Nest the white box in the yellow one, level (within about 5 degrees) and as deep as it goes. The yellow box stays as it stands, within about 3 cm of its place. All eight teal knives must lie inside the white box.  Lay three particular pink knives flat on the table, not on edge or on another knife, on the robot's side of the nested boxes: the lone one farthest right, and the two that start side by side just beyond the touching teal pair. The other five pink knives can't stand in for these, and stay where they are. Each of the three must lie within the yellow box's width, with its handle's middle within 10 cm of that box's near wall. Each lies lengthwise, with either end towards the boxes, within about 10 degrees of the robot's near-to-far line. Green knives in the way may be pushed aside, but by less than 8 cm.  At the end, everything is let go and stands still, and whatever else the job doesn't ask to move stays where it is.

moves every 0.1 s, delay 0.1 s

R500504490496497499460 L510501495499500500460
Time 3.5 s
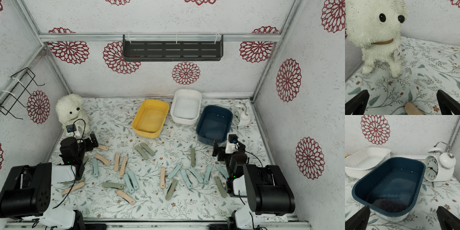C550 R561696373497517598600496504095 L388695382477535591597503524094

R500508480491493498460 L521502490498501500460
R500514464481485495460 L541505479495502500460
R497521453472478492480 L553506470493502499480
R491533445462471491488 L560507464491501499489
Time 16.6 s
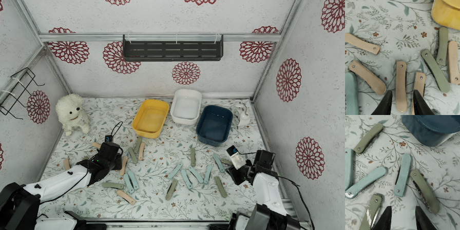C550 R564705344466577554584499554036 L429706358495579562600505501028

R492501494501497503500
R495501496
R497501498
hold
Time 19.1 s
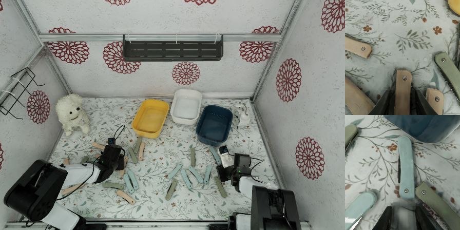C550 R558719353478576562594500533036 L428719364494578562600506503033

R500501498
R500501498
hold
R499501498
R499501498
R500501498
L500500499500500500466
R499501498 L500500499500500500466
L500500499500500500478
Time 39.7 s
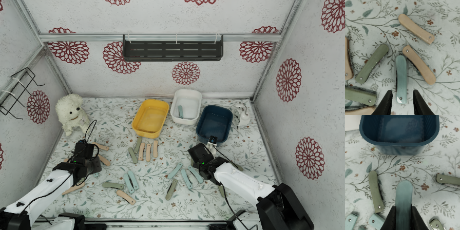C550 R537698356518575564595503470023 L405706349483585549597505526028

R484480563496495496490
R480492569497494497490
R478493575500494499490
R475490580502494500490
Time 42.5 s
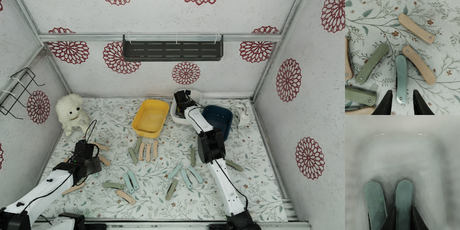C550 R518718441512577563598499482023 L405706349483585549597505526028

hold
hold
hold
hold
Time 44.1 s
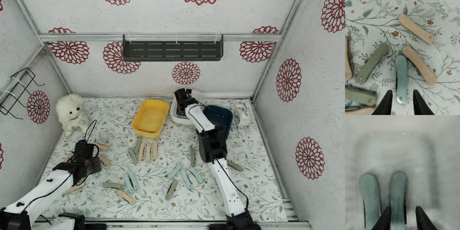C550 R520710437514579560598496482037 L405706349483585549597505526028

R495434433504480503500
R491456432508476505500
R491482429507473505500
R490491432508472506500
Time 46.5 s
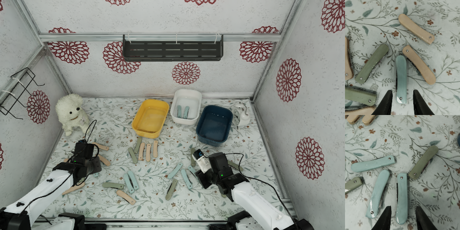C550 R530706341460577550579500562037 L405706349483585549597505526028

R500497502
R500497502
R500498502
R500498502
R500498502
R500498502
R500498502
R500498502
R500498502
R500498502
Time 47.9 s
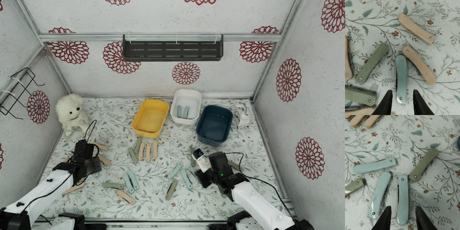C550 R529705341459576551578500562037 L405706349483585549597505526028

R498512503
R495522506500501499500
R493532508
R493538507
R495531507502503501500
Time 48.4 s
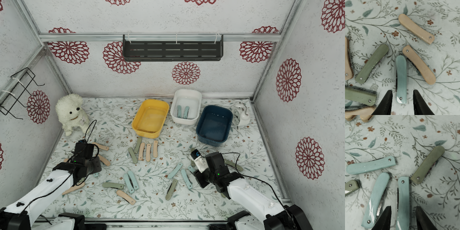C550 R528712343461578549578500563037 L405706349483585549597505526028

R496521509504503502500
R497509508505503503500
R498504505504502503500
R500503500502502502500
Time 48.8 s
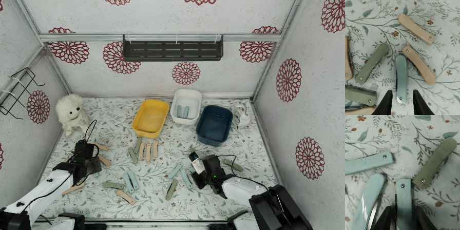C550 R526718345461577550578499562037 L405706349483585549597505526028

R501505497
R502508494
R503509494
R503508494
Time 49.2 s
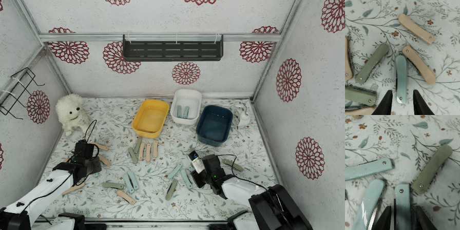C550 R526718346460575552579499562037 L405706349483585549597505526028

R502504497
hold
hold
hold
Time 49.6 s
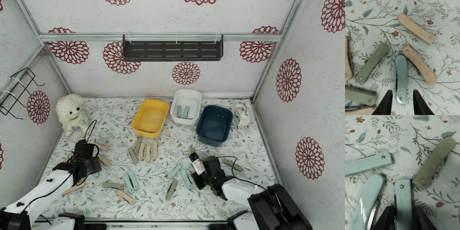C550 R526719345461576552579499561037 L405706349483585549597505526028

R500500500500500500463
R500500499500500500463
R500500499500500500478
R500500500500500500478
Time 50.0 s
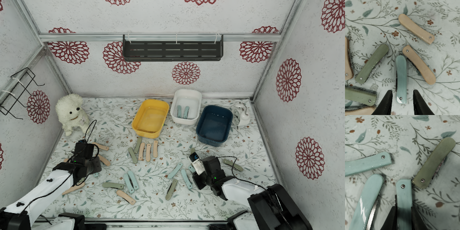C550 R527719345461576552580499561022 L405706349483585549597505526028

R500500500500500500478
R499489502
R499477505
R497454514499503501490
R495433525499507503490
R492430538497511503490
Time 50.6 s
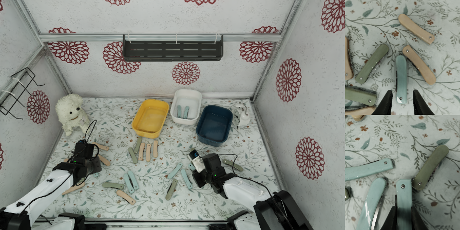C550 R525711347461575553580500560022 L405706349483585549597505526028

R495439543494514503490
R495462552490517503490
R495479560488519503490
R492489568489521504490
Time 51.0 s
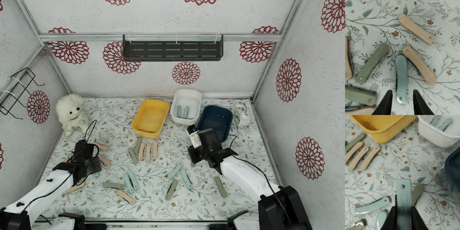C550 R520691364463574557586505550022 L405706349483585549597505526028

R491490573492522505490
R490488576494522506490
R490487578495522506490
R491488579495522506490
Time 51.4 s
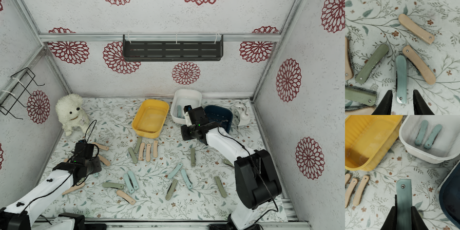C550 R514689388470577556594513532022 L405706349483585549597505526028

R492489577494522505490
R493494575493522505490
R495498573493521504490
R501521562492519503490
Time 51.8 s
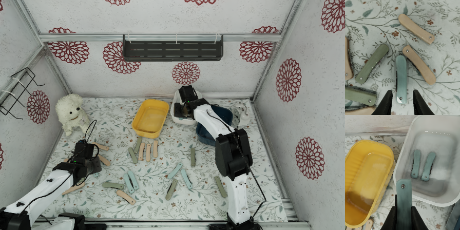C550 R507685416476576561597520513022 L405706349483585549597505526028

R507543551491517502490
R514562531490513500490
R516569519491509499490
R516560510493505498490
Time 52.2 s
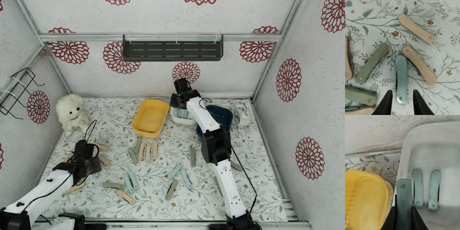C550 R506696434481578560597524498022 L405706349483585549597505526028

R512545513498503499490
R508532515
R507527514
R506520510
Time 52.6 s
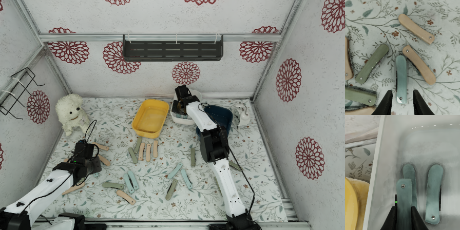C550 R508709436484581557597523495022 L405706349483585549597505526028

R506513507
R506508506
R507505505
R507506504
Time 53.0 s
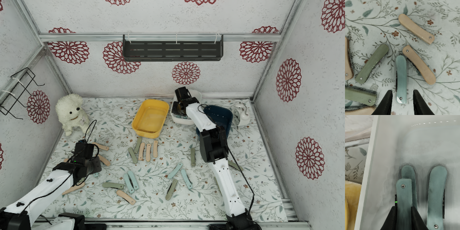C550 R508711437484580557597523495022 L405706349483585549597505526028

R507507504
R507507503
R505507502
R502505501
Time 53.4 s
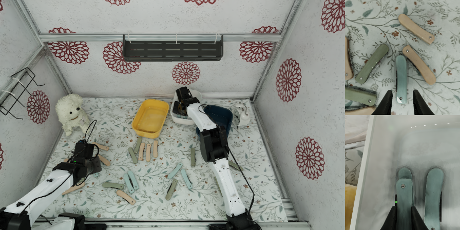C550 R509712438484580558597524494022 L405706349483585549597505526028

hold
R498497500
R498496500
R498496500
R498497500
R499496500
R500497501
R500497501
R499496501
R499497500
R500497500
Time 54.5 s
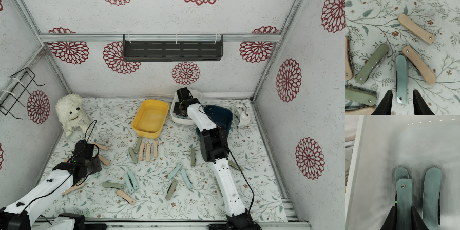C550 R510714438485580558597523493022 L405706349483585549597505526028

hold
hold
R500500499500500500516
R500500499500500500516
R500500499500500500515
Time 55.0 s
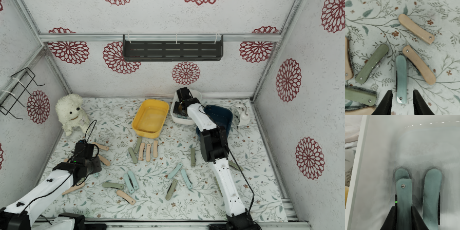C550 R510713438485580558597523493029 L405706349483585549597505526028

hold
hold
R500498500
R499485496
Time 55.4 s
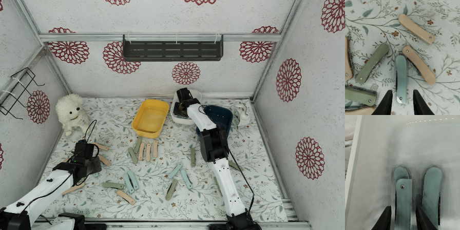C550 R510714438485581557597523493037 L405706349483585549597505526028

R497474492
R495451482
R492428476
R490415466503497500500
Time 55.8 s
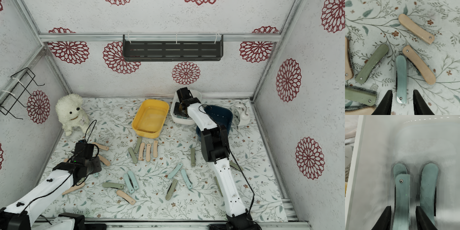C550 R510710435486581556597522493037 L405706349483585549597505526028

R489414459503494499500
R496443441502492497500
R502472429501491495500
R507499421500489493500
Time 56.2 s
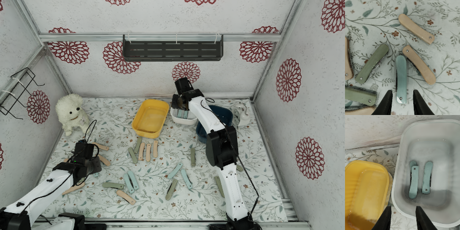C550 R508686421483579559598521500037 L405706349483585549597505526028

R504503429505488495500
R502502436509487496500
R502501437511486497500
R501500439511486497500
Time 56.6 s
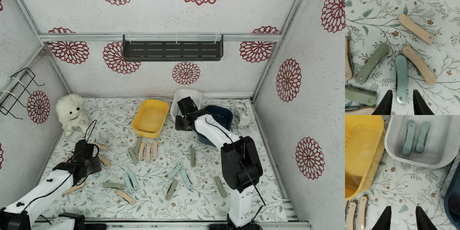C550 R512691392483583554598513511037 L405706349483585549597505526028

R501501439511486497500
R501506438510487497500
R502511436509487496500
R503516436508488496500
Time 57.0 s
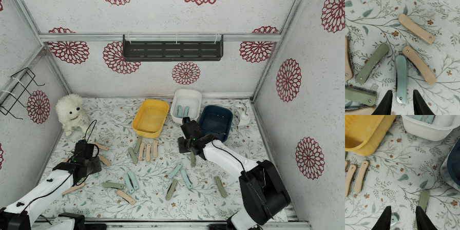C550 R514694368478580556596508527037 L405706349483585549597505526028

R504518437507490496500
R505519442506492497500
R505519447505494498500
R505514462504498499500
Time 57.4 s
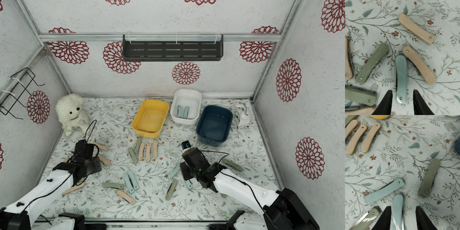C550 R515702344473578557591501541037 L405706349483585549597505526028

R504511473
R503505489501504501500
R502503496500504501500
R502501501500504501500
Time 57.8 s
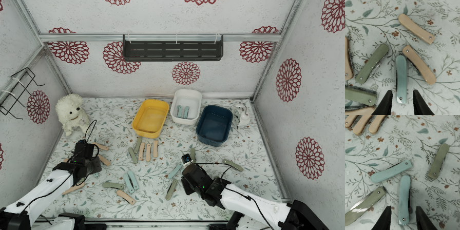C550 R516705335472576558589499545037 L405706349483585549597505526028

R502501501500503501500
hold
hold
hold
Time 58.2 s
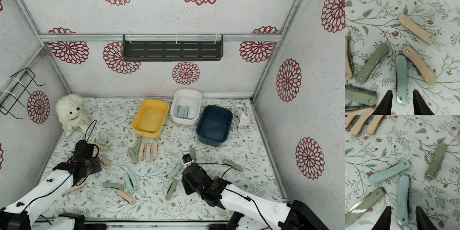C550 R517705335473576559590499543037 L405706349483585549597505526028

hold
hold
R498511503500501499500
R497521507500502499500
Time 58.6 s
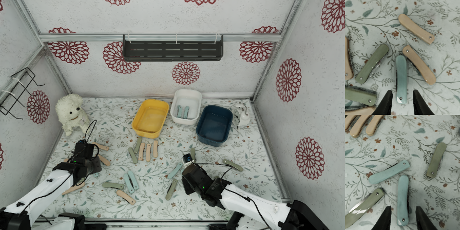C550 R517705335473576559591499542037 L405706349483585549597505526028

R495532509
R494533511
R492524512502501503500
R490514513503500504500
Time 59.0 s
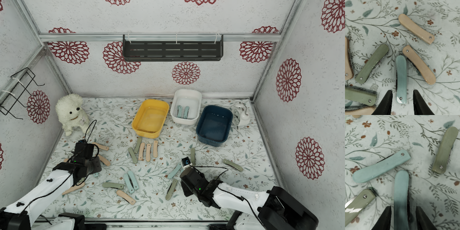C550 R517717336478579557591497541037 L405706349483585549597505526028

R490503511504500505500
R493501507502499503500
R496500503
R498501502
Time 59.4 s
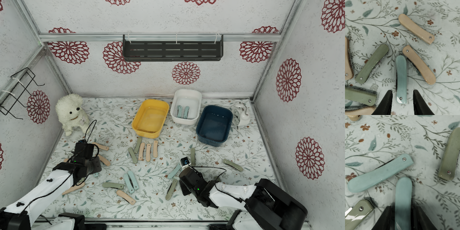C550 R515719339475576560592499540037 L405706349483585549597505526028

R499502500
R500503500
R499503499
R499502499
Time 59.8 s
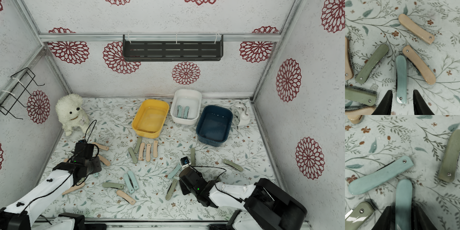C550 R515719339475576560592499539037 L405706349483585549597505526028

hold
hold
hold
hold
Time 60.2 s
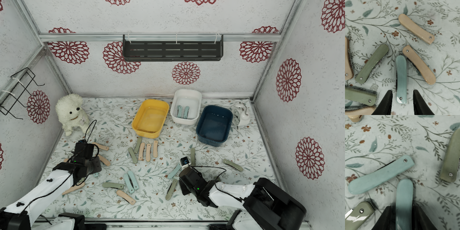C550 R515719339474576560592499540037 L405706349483585549597505526028

R500500500500500500463
R500500500500500500463
R501500500500500500477
R501500500500500500477
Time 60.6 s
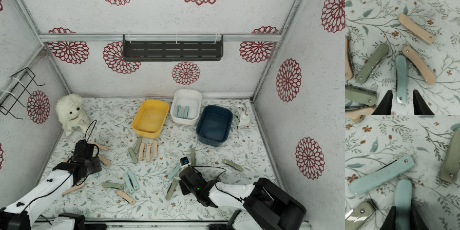C550 R514719339474576560591499541023 L405706349483585549597505526028

R501500500500500500477
R501487500
R501474501
R503460521501504498490
R502449544503508498490
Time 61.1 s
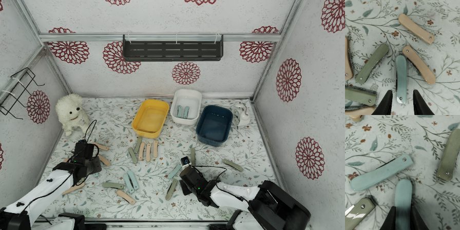C550 R515716339475577559591499540023 L405706349483585549597505526028

R505458566503511495490
R509474573502512493490
R512487576501513491490
R512487577502514491490
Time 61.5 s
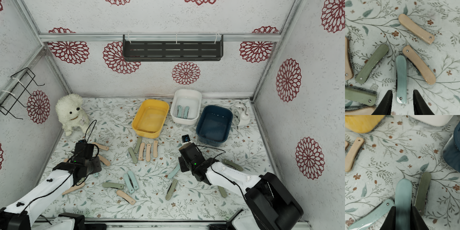C550 R516704360485575564596496528023 L405706349483585549597505526028

R510480582504515491490
R510476584506516491490
R512478584506517491490
R515481581505518490490
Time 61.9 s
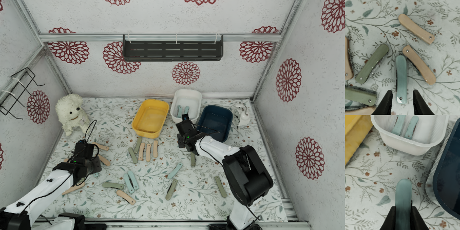C550 R517700387500574567599489512023 L405706349483585549597505526028

R517483580504518490490
R518483579503518490490
R518488577503517491490
R518494574502517491490
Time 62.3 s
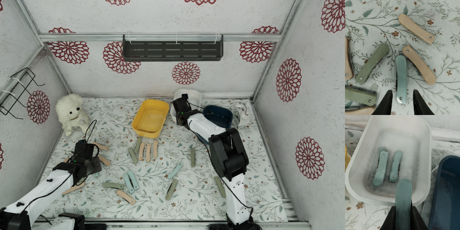C550 R519695417516570570598481496023 L405706349483585549597505526028

R517517556500513493490
R515538540498510494490
R513551517495507495490
R508550511497505496490
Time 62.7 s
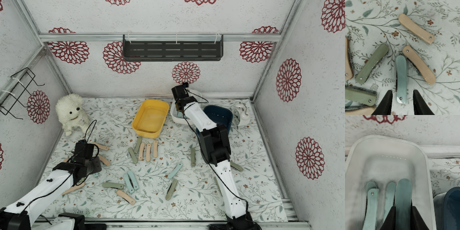C550 R522700437526567570596477486023 L405706349483585549597505526028

R505535506499504498490
R503519508503503499490
R502504509505503500490
R502498509505503500490
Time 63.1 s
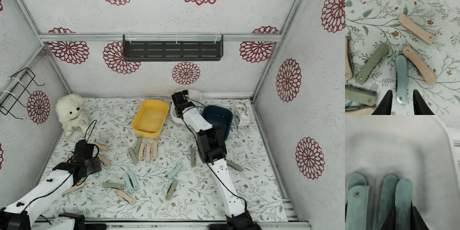C550 R523714438528570565596474486023 L405706349483585549597505526028

R503499506504503499490
R503499505504503499490
R503498505504503499490
R503499505503503499490
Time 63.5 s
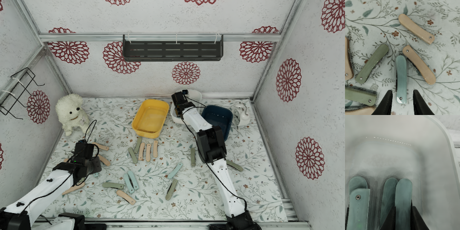C550 R522713439528569566596474486023 L405706349483585549597505526028

R503500503502503499490
R502500502
R501498501
R500496501
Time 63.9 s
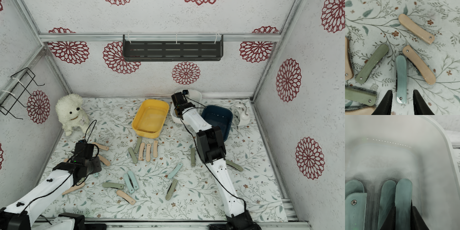C550 R523714440531568567595473483023 L405706349483585549597505526028

R500497501
hold
R500502498
R500502498
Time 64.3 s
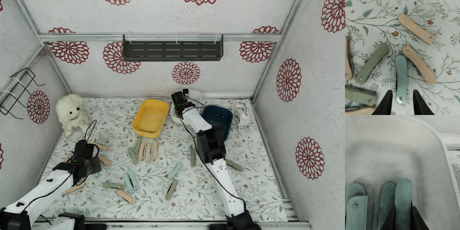C550 R523713440531567568595474482023 L405706349483585549597505526028

R500502498
R500502499
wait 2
R499501499500499500515
R500501499500499500515
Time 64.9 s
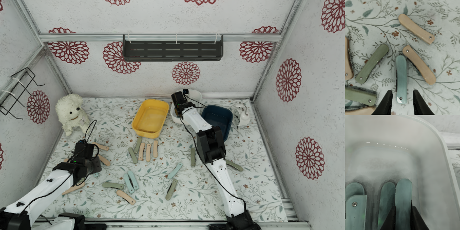C550 R523713440531567567595474482024 L405706349483585549597505526028

R499502499500499500514
R499499500
R499496501
R499496500
